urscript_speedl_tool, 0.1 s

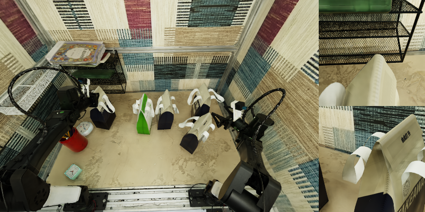R 314 548 409, -51 12 85, 86 2 52, 91. L -362 515 501, 7 41 91, 100 1 -8, 33. Camera 794, -1 78 63, 100 1 0

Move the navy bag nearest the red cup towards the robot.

speedl(in_tool([0.000, 0.000, 0.000, 0.00, 0.00, 0.00]), a=5) # right
rq_move(0) # right
speedl(in_tool([0.000, 0.179, -0.181, 0.14, 0.01, -0.07]), a=5) # left
rq_move(177) # left
